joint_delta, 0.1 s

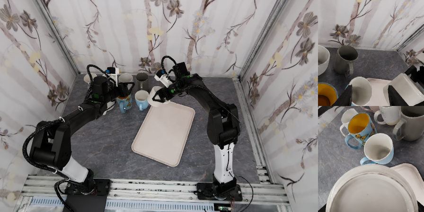R joints 22 119 105 -45 -37 -15, 429 -13 181, 14 71 -69, 77 -52 -37, 84. L joints -11 91 57 16 22 -25, 456 144 233, 77 -56 -30, -37 -79 49, 51. Camera -142 -36 921, 56 2 -83, 4 -100 0

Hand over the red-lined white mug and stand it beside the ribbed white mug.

R514408442652391831459 L474404367753565420503
